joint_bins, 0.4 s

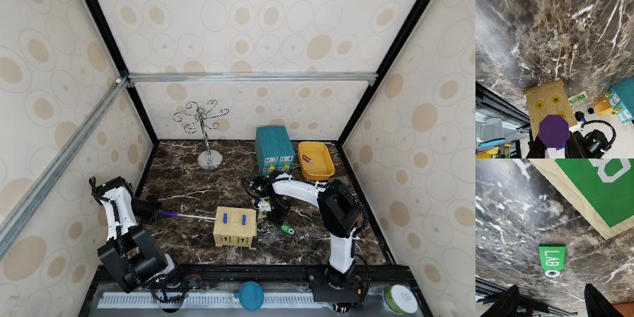R joints 44 113 80 -77 5 -14, 210 -126 58, -19 -30 -93, 86 -52 -1, 62. L joints 36 76 62 -87 33 -38, 188 332 170, 20 -55 -81, 95 -10 30, 17. Camera -137 68 883, 65 0 -76, 0 -100 1

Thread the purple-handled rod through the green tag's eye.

128 128 127 129 127 129 170 118 120 124 131 130 117 0
